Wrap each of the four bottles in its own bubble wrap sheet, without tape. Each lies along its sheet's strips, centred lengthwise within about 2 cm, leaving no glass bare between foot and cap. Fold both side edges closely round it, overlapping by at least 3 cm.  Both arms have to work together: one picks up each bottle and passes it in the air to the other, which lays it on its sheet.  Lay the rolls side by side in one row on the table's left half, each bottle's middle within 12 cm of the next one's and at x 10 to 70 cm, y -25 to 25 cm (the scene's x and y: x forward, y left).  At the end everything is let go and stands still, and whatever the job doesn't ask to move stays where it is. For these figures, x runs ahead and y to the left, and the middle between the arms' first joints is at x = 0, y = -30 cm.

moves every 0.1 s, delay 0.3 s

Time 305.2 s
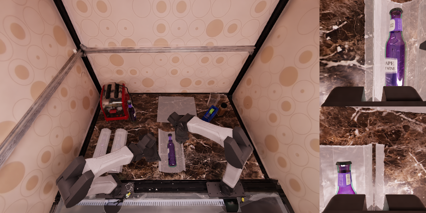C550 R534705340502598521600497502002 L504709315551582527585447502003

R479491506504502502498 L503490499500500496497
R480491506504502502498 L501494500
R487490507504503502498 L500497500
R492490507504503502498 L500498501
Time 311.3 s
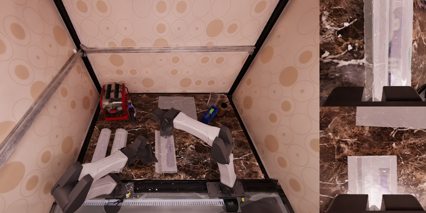C550 R511695344496596529600504501000 L499712314560576526578437502003

R504546491495502495500
R508544490495501494500
R511540490494501494500
R512534491495501495500
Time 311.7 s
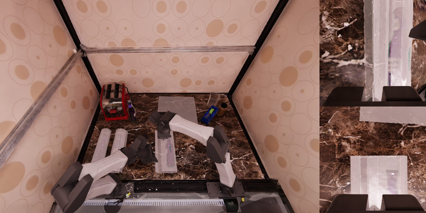C550 R508701344496596529600504502000 L499712314560576526578437502003

R513531492495501495500
R512525492495501495500
R508520493496501497500
R506518495497501497500
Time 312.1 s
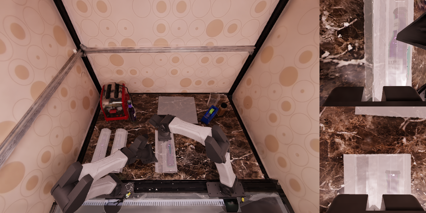C550 R509708343498596528600502502000 L499712314560576526578437502003

R507517494497501497500
R500511494497501497500
R493507494497501497500
R491492496497501497500
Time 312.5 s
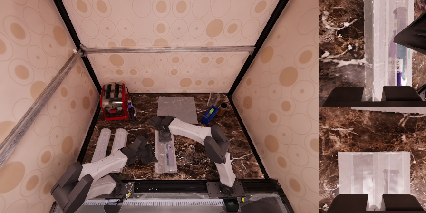C550 R510709342498596527600501502000 L499712314560576526578437502003

R488481499
R491474499
R495473498
R504475498
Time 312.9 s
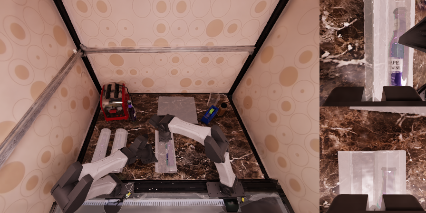C550 R510705342501597525600499502000 L499712314560576526578437502003

R511476499
R508484500
R502487502
R499491503501500503500
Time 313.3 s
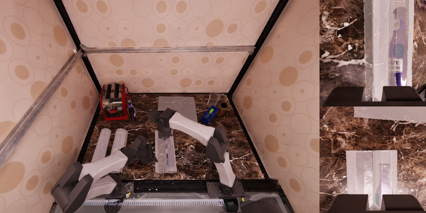C550 R511695341502597524600497502000 L499712314560576526578437502003

R499494502
R499495501
R499496501
R499496501
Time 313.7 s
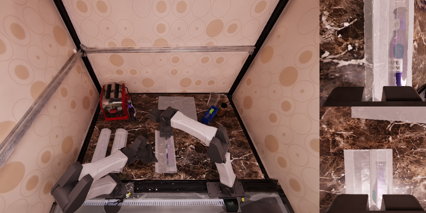C550 R512692340503597524600497501000 L499712314560576526578437502003

R499496500
R498497500
R498499499
hold
hold
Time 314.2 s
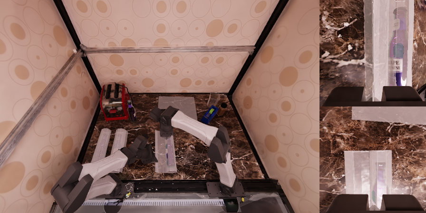C550 R513691341502597525600498501000 L499712314560576526578437502003

hold
R515498499
R530495499
R543494499
R532498500
R531501496
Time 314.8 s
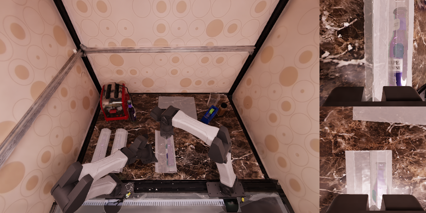C550 R514690341500597524600499501000 L499712314560576526578437502003

R534504492498498497500
R542502490498499497500
R530501494
R529499493 L502498500500500504497
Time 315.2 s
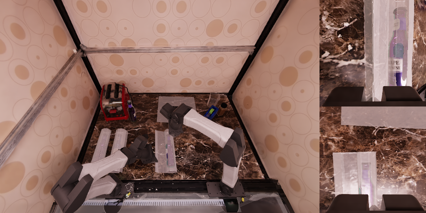C550 R525686341499597526600501500000 L499712314560576526578437502003

R533501491498498498500 L504496500499500509497
R541500489498499497500 L505493502500500513497
R530501492498499497500 L506493502501500510497
R531502491499498497514 L507492502501500510497
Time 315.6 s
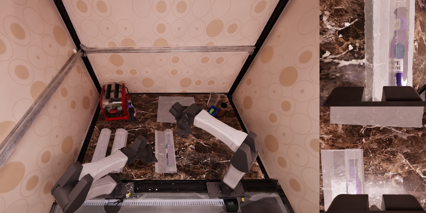C550 R536682339499596526600501500000 L499713314558577526579439502003

R535505490499498497509 L509491502501499512497
R543504490499498497507 L511489502501499513497
R543502491501498497505 L513488503501499513497
R543503491501498497514 L515486503501499513497
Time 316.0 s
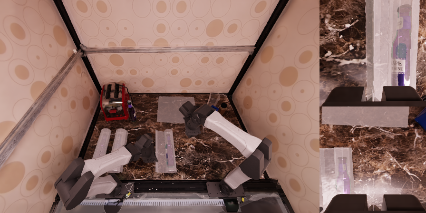C550 R547679337499596528600501500007 L499712314547585525587452502003

R542505492500497497500 L516485503502499513497
R542505493500497497510 L518485503502499513497
R542504492501497497511 L519485503502499513497
R540505492501496497505 L520486503502499512497
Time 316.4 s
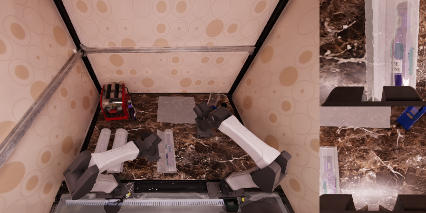C550 R561676335499595532600502498019 L501709314531592523595468502003

R540504492500496497509 L520487503503499511497
R540505493500495498511 L520489502503499510497
R539506493499495498505 L519490502503499510497
R539506492499494498509 L518491503503499507497
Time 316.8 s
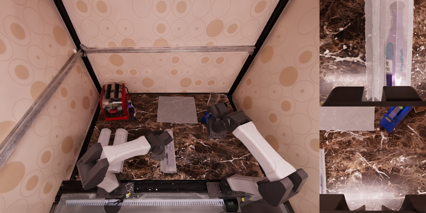C550 R576673333500593537600501497032 L506706314515596522599484501003

R539506492499494498511 L517493503503500505497
R538506491499494498505 L515494502503500504497
R523509493497493499500 L516495501502500505497
R508511495496493500500 L518495501502499505497
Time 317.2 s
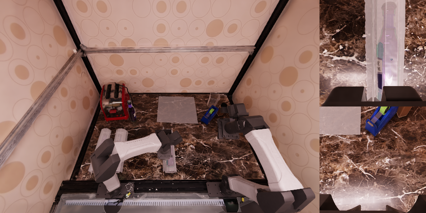C550 R590670332501591542600501496049 L511704315504597523600495501003

R499514497494494501500 L515495501502499503497
R498514497494497501500 L511496500
R499514497494498500500 L508495500502499500514
R500514497494499500500 L509494500502500500507
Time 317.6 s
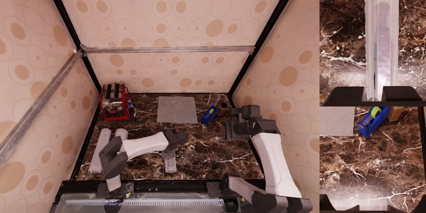C550 R598669331501589545600500499050 L514704315498597523600502501002

R500511498495500500500 L511493500502500499516
R500507500497500500500 L511495496501500500505
R500504500 L511496494500500500517
L511496494499501500508
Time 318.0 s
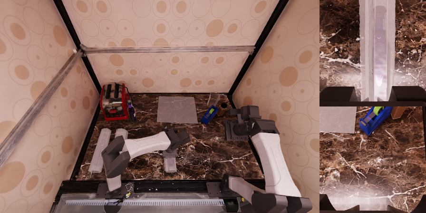C550 R598671330499590543600500501050 L516703316498597525600502502014

L516497494499501502505
L522497494499501504500
L527499494499501504500
L529500494499500504500
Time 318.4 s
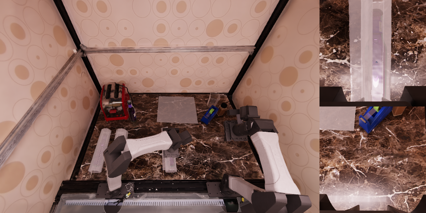C550 R598672330499591541600500501050 L518702317497597526600503502031

L530500495500500504500
L532500495
L533499494500500496493
L532497494500500491493
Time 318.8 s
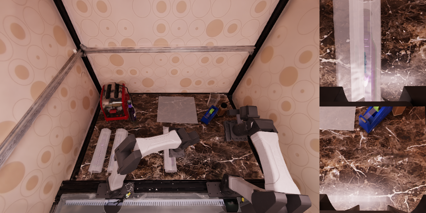C550 R598672330499591541600500501050 L525702317491596525600509501030

L524488493499500491500
L517482491498500492500
L512481489497501494500
L508481488497501495500
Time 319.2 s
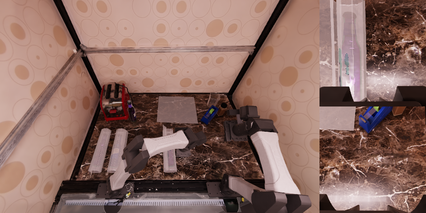C550 R598672330499591541600500501050 L533702318494596527600506502023

L508480489497501495500
L507480489498501495500
L507479489498501495500
L506479489498501495500
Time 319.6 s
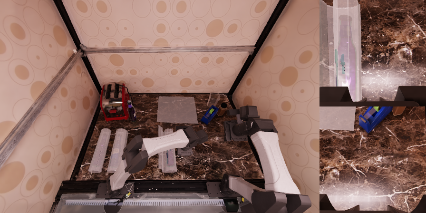C550 R598672330499591541600500501050 L536700318497596527600503502024

L507477490498501494500
L507478490498501494500
L506480490498501495500
L505482490498501495500
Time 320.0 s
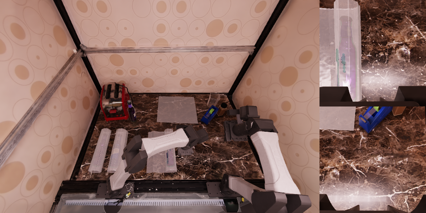C550 R598672330499591541600500501050 L536698318498596527600502502024

L505483490498501495500
L505484490498501495500
L505484490498501495500
L505485491499501496500
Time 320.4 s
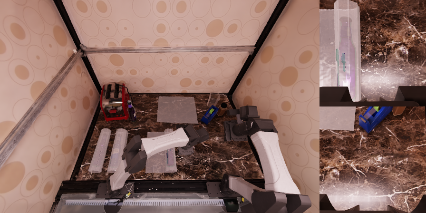C550 R598672330499591541600500501050 L536696318498596526600501502024

L504488493500500496500
L503493496
L500499498
L499503500
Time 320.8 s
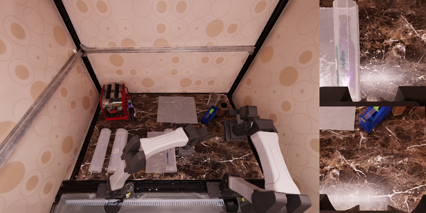C550 R598672330499591541600500501050 L537693317501597525600498502024

L499503500
L499503501
L499503501
L499503500
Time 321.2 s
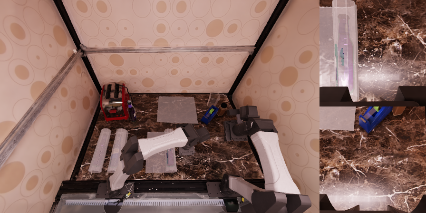C550 R598672330499591541600500501050 L538691316503597525600496502024

L499503500
L499503500
L499503500
L499503500
L499503500
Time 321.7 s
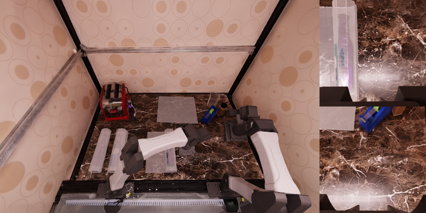C550 R598672330499591541600500501050 L538691316503597525600496502024

L484504503500500502514
L469505505500500503514
L458503507500501503506
L455498511501501502512
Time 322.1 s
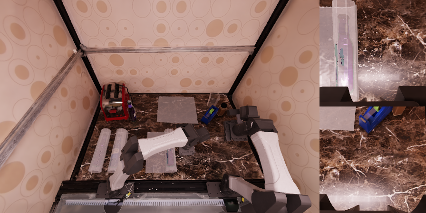C550 R598672330499591541600500501050 L538692316503597525600496502027

L454497513501501502514
L454499511500502503506
L455504511500502503508
L455508511500502502510
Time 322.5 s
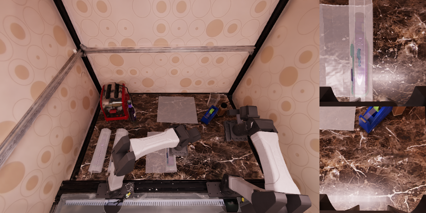C550 R598672330499591541600500501050 L526694316500597525600499503049

L458508510500502502505
L460512510500503501504
L462516511500503500505
L464517509499503500500
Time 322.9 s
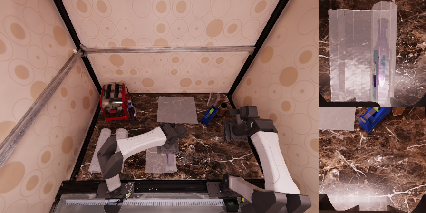C550 R598672330499591541600500501050 L511696319499597525600500504063

L466523507498503501500
L470526506498504500500
L477521503498504501500
L486521500497504501500
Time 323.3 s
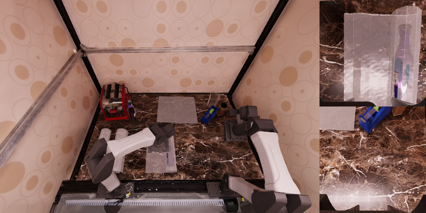C550 R598672330499591541600500501050 L500701323500596527600499505068

L495520500499503500500
L497522499
L494517497497501502500
L495517498497501502500
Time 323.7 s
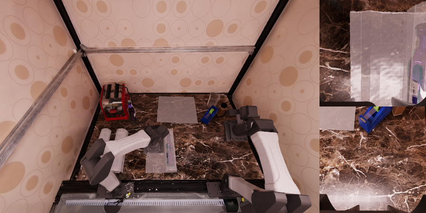C550 R598672330499591541600500501050 L494709324501596526600498503068

L496518498497501502500
L494519498497501503500
L493519497496501504500
L494518497496501504500
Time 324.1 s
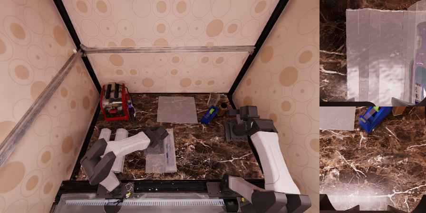C550 R598672330499591541600500501050 L495712325503596528600496502068

L495517498496501503500
L494517497497501503500
L494516497497501503500
L493514497496501503500
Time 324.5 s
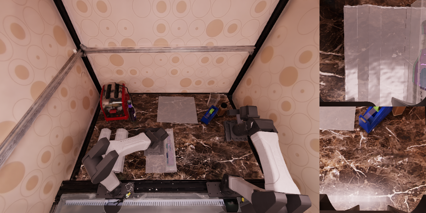C550 R598672330499591541600500501050 L495715325503596527600497502068

L495511498496501503500
L495510498497501503500
L495509498497501503500
L495509498497501503500
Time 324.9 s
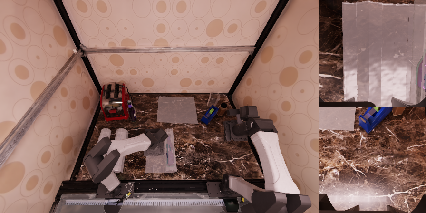C550 R598672330499591541600500501050 L495717324503596527600497502068

L495509498497501503500
L495507498497501502500
L496505499
L496505499
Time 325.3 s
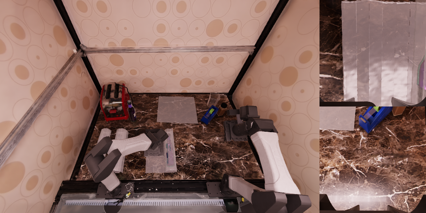C550 R598672330499591541600500501050 L494718324502596527600497502068

L496505499
L496505499
L496505499
L496505499
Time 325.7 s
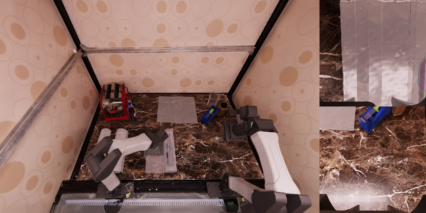C550 R598672330499591541600500501050 L494719324502597526600497501068

L496505499
L496505499
L496505499
L496505499
L498505499
L500505499
L501505499499499503491
L503505500499499503491
L506504500499499502482
L509504500499499501488
L510504501499499501479
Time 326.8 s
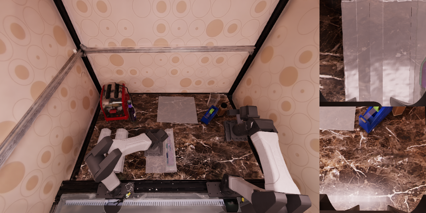C550 R598672330499591541600500501050 L494719324501597526600499500059

L511504500499499501491
L511504500499498500477
L510504499500498501491
L510504498500498501478
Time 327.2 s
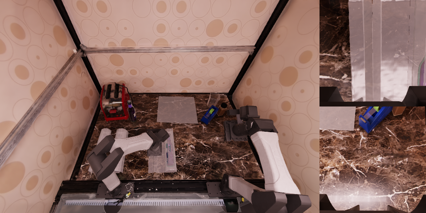C550 R598672330499591541600500501050 L495719324501597525600499500030

L508505498500499502491
L506505498
L506505499
L506505498
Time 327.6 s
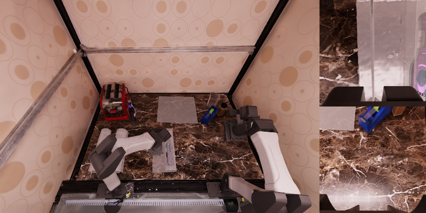C550 R598672330499591541600500501050 L498719325501597525600499501003

L506505498
L505505498
L505505498
L506505498
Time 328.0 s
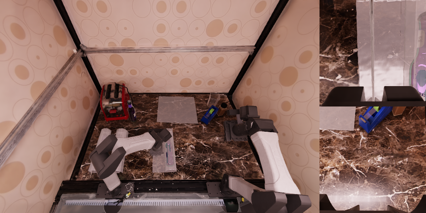C550 R598672330499591541600500501050 L498719325500597526600499500003

L506505498
L505505498
L506505498
L505505498
L505505498
L505505498
L506505498
L506505498
L504496498
L503487498499498502497
L506479499
L510472501
L516470504
L521469505503500498497
L526471505503500497497
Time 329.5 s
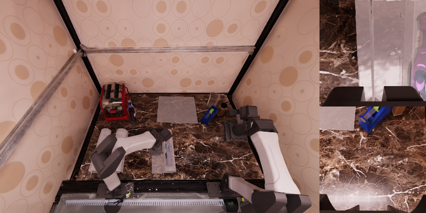C550 R598672330499591541600500501050 L497716323497597522600503501003

L530474505503500497497
L531480504503499498497
L529484504503499498497
L524488504503499498497
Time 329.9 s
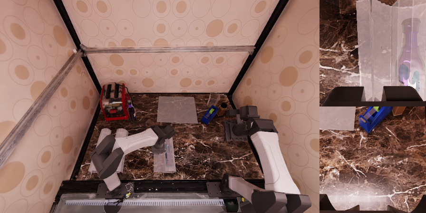C550 R598672330499591541600500501050 L501708324496597522600504501003

L520490504503499499497
L518490504503499499497
L518491504503500499497
L515491504503500499497
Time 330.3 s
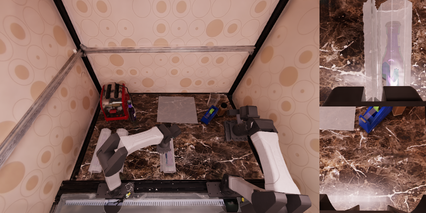C550 R598672330499591541600500501050 L507706324497597522600503501003

L514492504503500499497
L514492504503500499497
L516492504503500499497
L515492504503500498497
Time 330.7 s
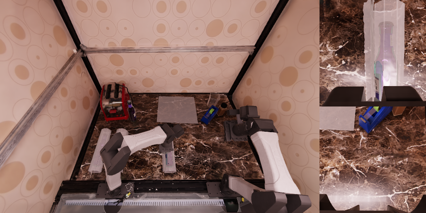C550 R598672330499591541600500501050 L510705324497597522600503501003

L513492504503499498497
L510492504503499498497
L510492504503500498497
L509492504503500498497
